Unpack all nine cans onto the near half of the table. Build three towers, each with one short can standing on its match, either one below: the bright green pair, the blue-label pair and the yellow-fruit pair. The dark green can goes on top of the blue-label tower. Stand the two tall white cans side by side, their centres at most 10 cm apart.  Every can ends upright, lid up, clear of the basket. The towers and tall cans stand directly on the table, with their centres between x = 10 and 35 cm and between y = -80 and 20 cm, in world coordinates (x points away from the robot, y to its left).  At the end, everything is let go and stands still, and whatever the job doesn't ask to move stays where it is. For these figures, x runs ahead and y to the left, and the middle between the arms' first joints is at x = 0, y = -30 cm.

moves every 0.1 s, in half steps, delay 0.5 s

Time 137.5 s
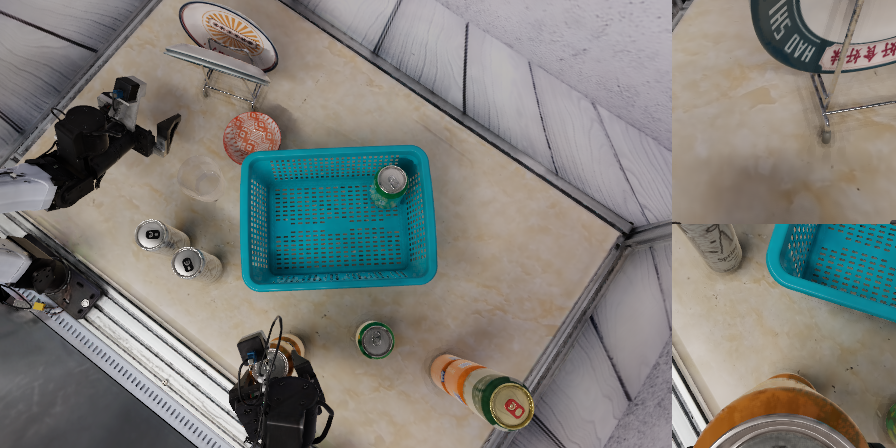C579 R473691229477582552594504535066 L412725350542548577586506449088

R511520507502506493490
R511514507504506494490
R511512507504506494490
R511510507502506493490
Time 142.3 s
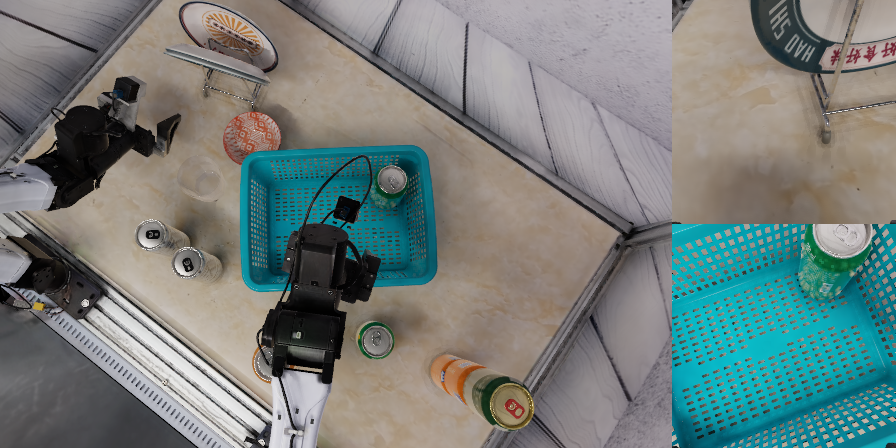C579 R500694276516583553595503468084 L412725350542548577586506449088

R551518557504524494500
R548524549503524495500
R541522535501520496500
R535516528501518496500
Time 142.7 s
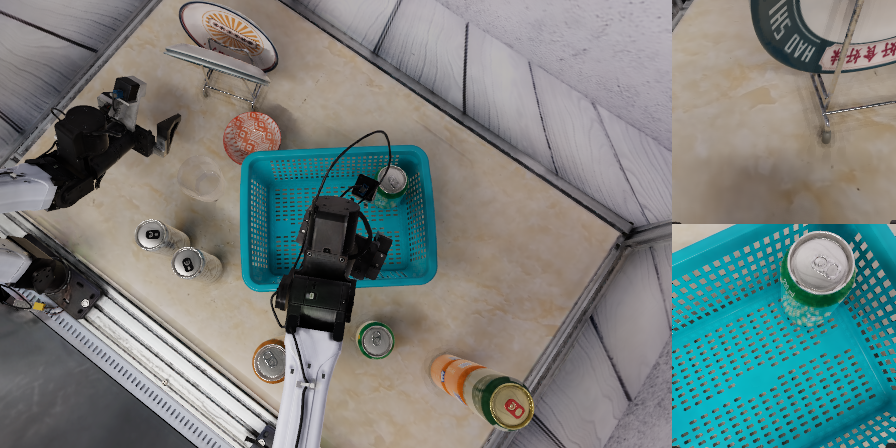C579 R506699285522583551590503457084 L412725350542548577586506449088

R532510525503514495500
R530512521501514496500
R530514520501512496500
R529516518499512496500
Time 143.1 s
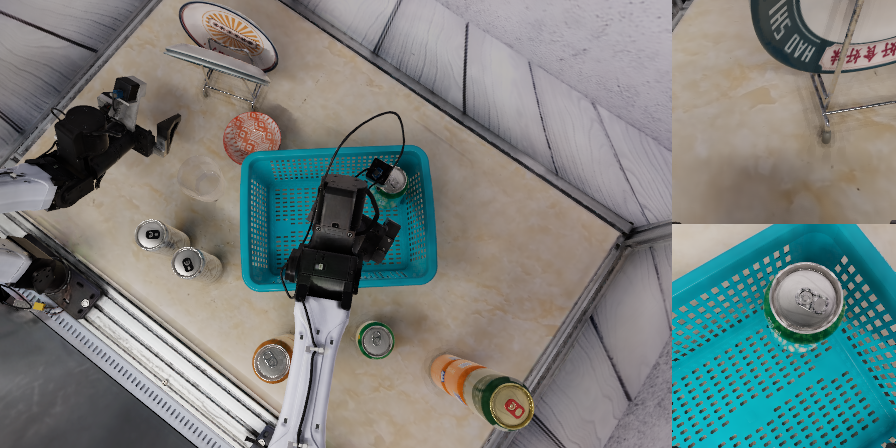C579 R511702293527583549586503449084 L412725350542548577586506449088

R528516516499512496500
R527516518499512496500
R523516513499510496500
R521514506496508495500
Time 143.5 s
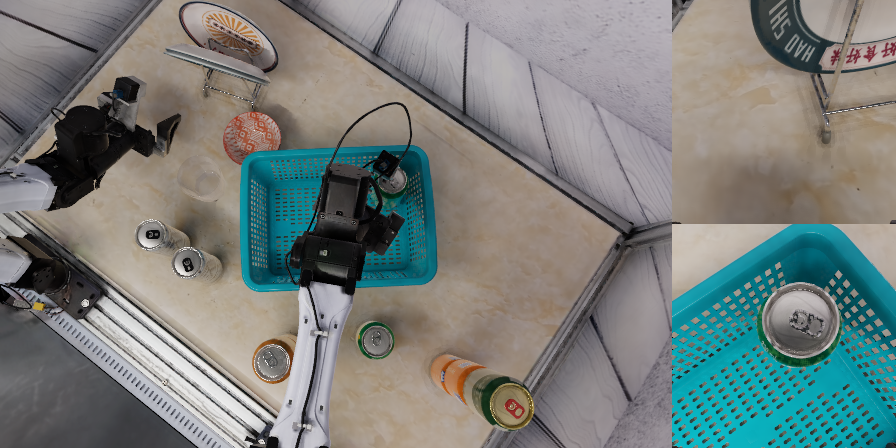C579 R513702296529582549584504445084 L412725350542548577586506449088

R520514502496506495500
R519510500496506495500
R517512501496506495500
R517512501496506495500
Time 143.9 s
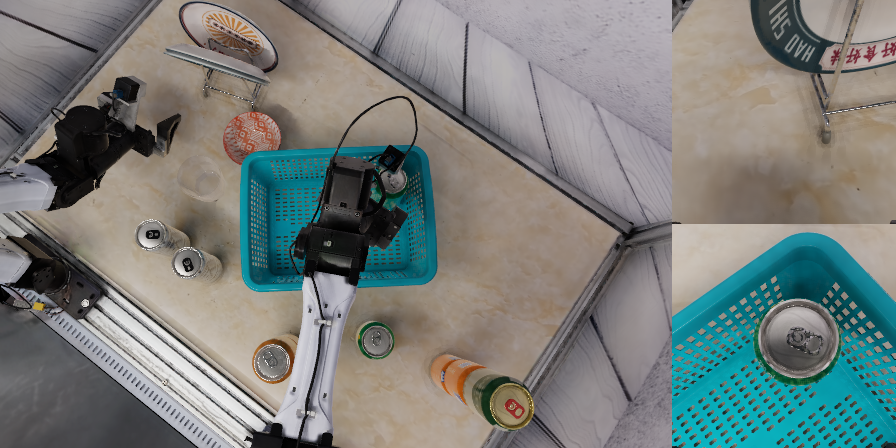C579 R514703299530582549582504443084 L412725350542548577586506449088

R515512499497504497500
R510508499
R504502499
hold
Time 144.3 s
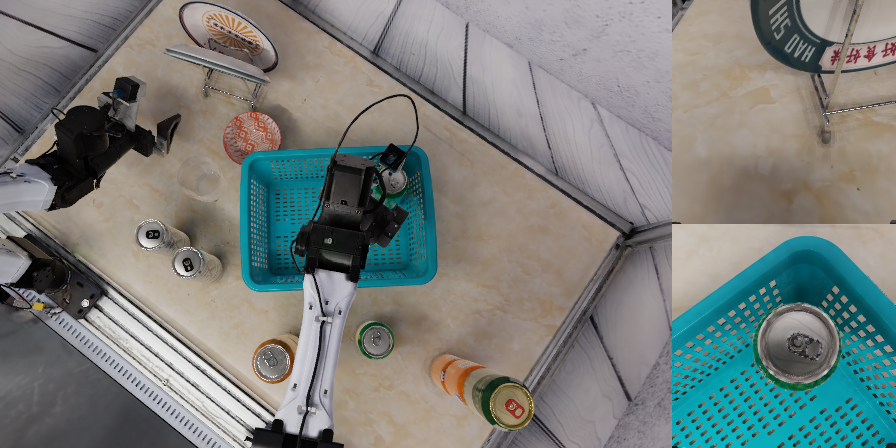C579 R515703299531582549581504442084 L412725350542548577586506449088

hold
hold
R510524516
R520548529
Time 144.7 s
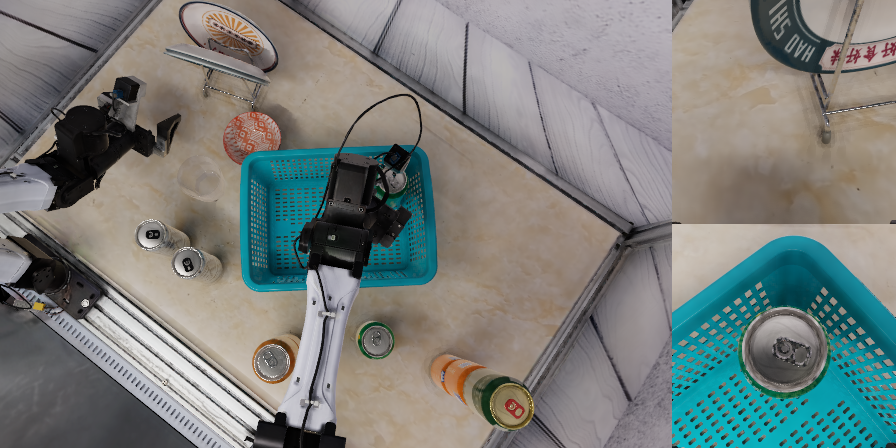C579 R517705299533582547580502440084 L412725350542548577586506449088

R521554531
R523556532
R519542532
R518532534504496501500
R515528533504496501500
